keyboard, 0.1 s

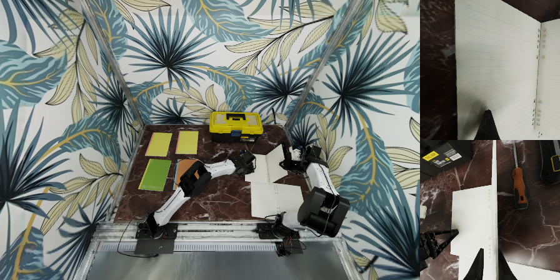R 419 781 450, -27 80 54, 91 39 -12, 16. L 258 889 471, 55 79 28, 83 -55 -9, 0. Camera 906, 1 78 63, 100 -1 0

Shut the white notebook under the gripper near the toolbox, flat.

R> x1
